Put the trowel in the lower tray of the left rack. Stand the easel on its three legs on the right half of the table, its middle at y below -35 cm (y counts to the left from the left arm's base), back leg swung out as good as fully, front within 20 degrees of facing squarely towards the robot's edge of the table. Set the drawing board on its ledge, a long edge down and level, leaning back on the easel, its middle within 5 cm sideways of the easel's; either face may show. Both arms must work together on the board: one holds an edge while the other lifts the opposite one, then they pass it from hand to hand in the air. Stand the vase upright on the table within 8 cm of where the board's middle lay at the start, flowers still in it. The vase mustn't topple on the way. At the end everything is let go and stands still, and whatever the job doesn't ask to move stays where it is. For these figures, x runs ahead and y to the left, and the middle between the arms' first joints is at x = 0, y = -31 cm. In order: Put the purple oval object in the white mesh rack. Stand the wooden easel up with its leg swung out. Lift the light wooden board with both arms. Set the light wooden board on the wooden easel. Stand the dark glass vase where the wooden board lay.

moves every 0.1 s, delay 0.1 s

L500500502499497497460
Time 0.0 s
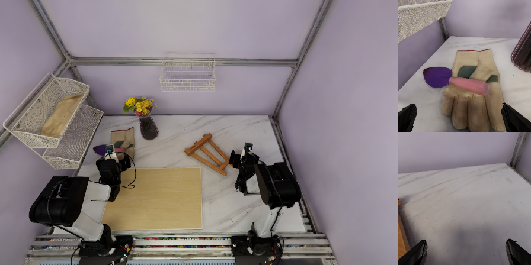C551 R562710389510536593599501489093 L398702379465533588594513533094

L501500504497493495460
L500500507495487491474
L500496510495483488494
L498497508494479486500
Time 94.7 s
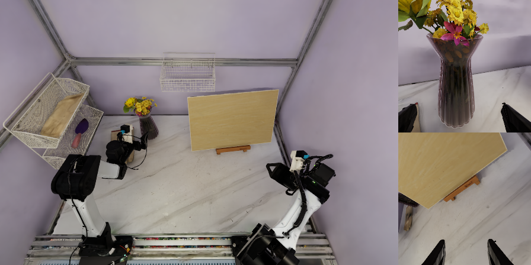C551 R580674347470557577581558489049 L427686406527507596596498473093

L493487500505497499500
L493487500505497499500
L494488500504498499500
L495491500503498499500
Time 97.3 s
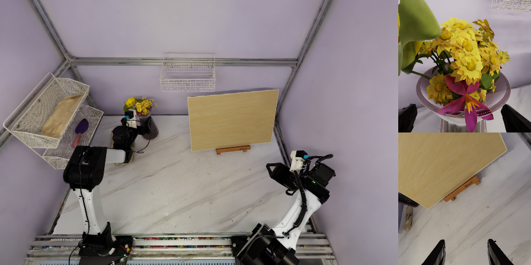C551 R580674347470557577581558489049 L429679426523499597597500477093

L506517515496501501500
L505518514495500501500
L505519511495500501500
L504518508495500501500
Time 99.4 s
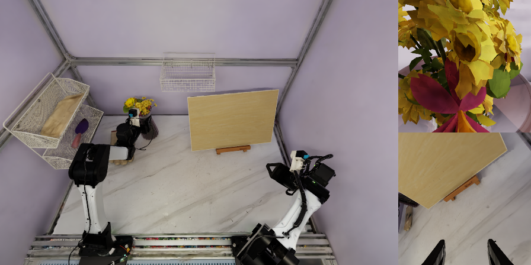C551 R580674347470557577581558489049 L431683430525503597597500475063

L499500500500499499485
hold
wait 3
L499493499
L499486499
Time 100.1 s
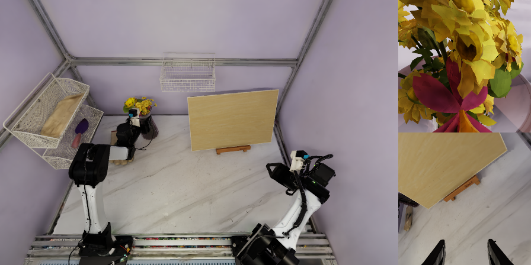C551 R580674347470557577581558489049 L431683430524503597597500476063

L500474496
L501462493
L506450481500498499490
L510439469502498499490
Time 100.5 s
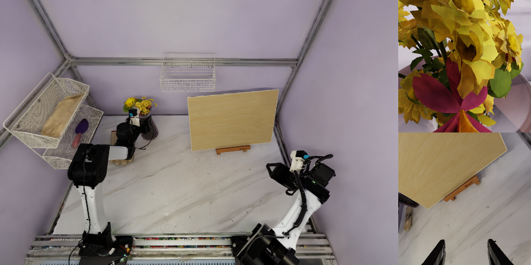C551 R580674347470557577581558489049 L431683430523507597597499477063

L514440458506497499490
L516440454510497499490
L513440459514497498490
L510440461516496497490
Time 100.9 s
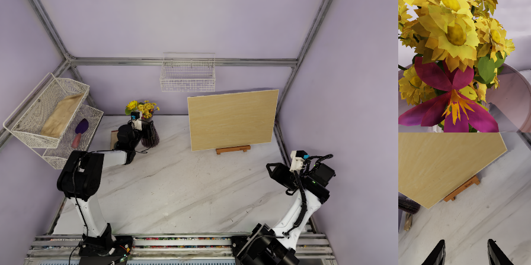C551 R580674347470557577581558489049 L436682418521518596598499479063

L508440460517495497490
L506440463518495497490
L508441461518495496490
L509440461519495495490
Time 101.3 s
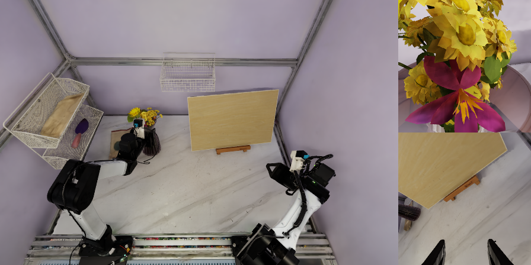C551 R580674347470557577581558489049 L440682405517521596598501482063

L507441463519494495490
L508441462519494494490
L507442461519494494490
L504442464519494493490
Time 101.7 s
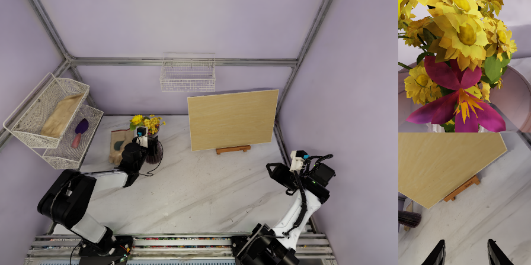C551 R580674347470557577581558489049 L446682393514521597599504484063

L504442463519493492490
L504443463519492492490
L503445465518492491490
L503448464517492491490
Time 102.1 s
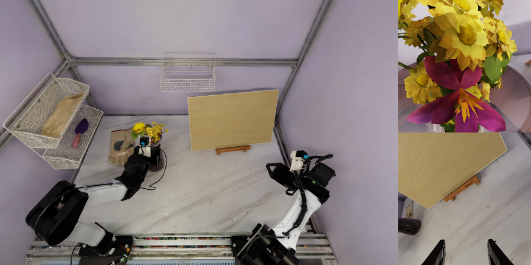C551 R580674347470557577581558489049 L450681380512519597599506487063

L501450463516491490490
L499453465515491490490
L500457463514491490490
L499460463513490489490
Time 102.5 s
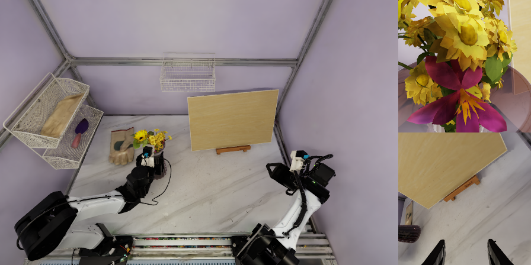C551 R580674347470557577581558489049 L455678369510515598599508489063

L498463465512490489490
L497471465511490489490
L495477466510489488490
L492479474509490488490
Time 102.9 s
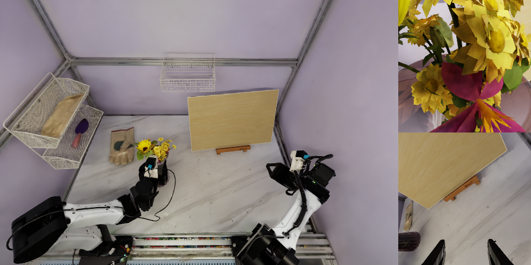C551 R580674347470557577581558489049 L460677356507511599599511492063

L492483481509491487490
L491487487508491486490
L491489491508492487490
L493490493507494487490
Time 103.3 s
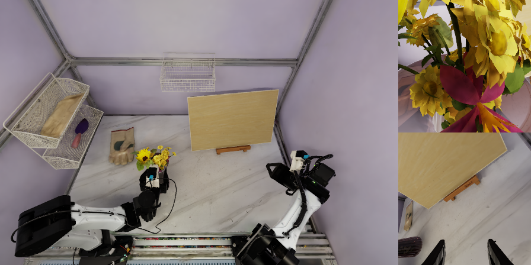C551 R580674347470557577581558489049 L461680349502509600599511497063

L494488496507495486490
L494486497507496486490
L495487497506497488490
L496490497505498490490
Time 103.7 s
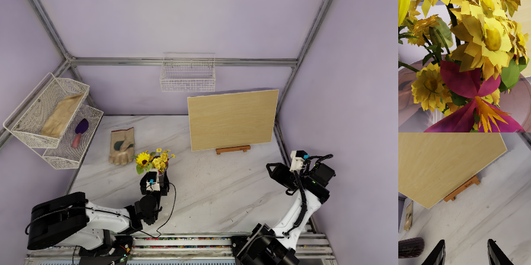C551 R580674347470557577581558489049 L460682348499507600600509500063

L497492498504499491490
L497493498504500492490
L498496498503500494490
L498499498503501495490
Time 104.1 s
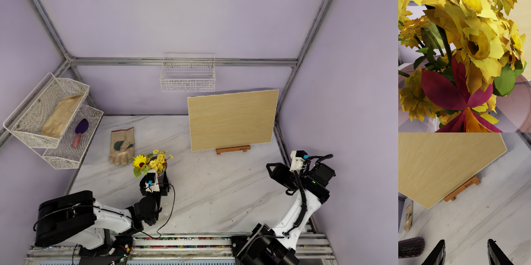C551 R580674347470557577581558489049 L459683347497504600600503503063

L499499498502501496490
L499498498502501497490
L499498498
L499498498
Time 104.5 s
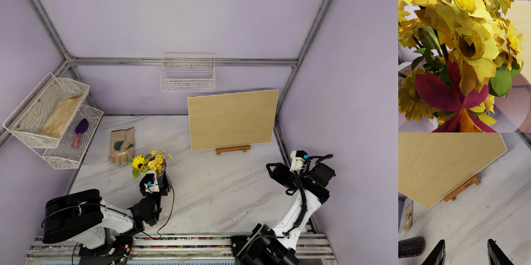C551 R580674347470557577581558489049 L459683347496502600600500504063

L499498498
L499498498
L499498499
L500498499
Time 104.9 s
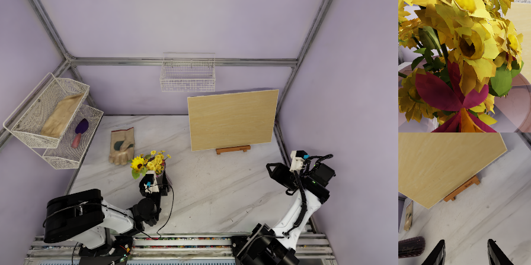C551 R580674347470557577581558489049 L459683347496502600600499504063

hold
hold
hold
hold
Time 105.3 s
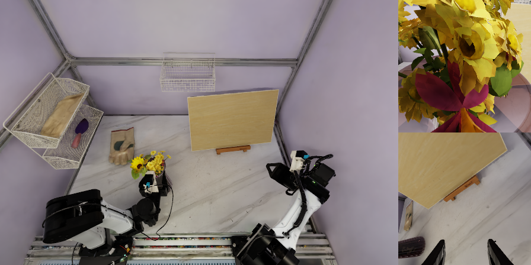C551 R580674347470557577581558489049 L459683347497502600600499503063

hold
hold
hold
L500499500500500500531
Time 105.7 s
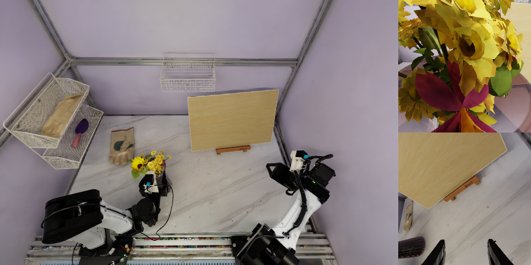C551 R580674347470557577581558489049 L459683347497502600600500503063

L500499500500500500531
L500499500500500500521
L500503501
L500504501
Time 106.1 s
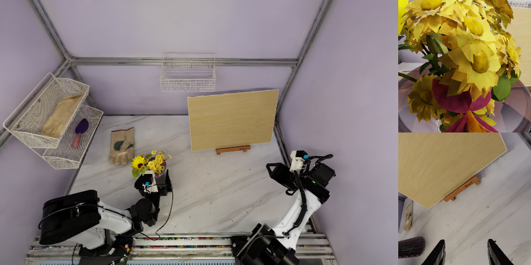C551 R580674347470557577581558489049 L459681347498501600600498502093

L500504501
L500504501
L500504500
L501503500
L501503500
L500503501
L500502500
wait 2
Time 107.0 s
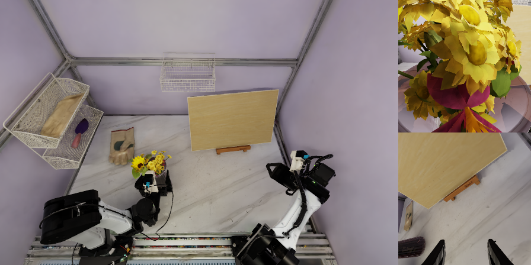C551 R580674347470557577581558489049 L459682347498502600600499502093

hold
L500498494499501500500
L500497488499503500500
L500494479498505499500
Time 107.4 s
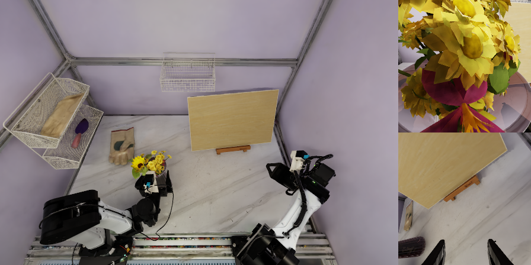C551 R580674347470557577581558489049 L459682346499502600600500501093

L498494474498505499500
L496497480498503500500
L494501483497501502500
L493503485497500503500
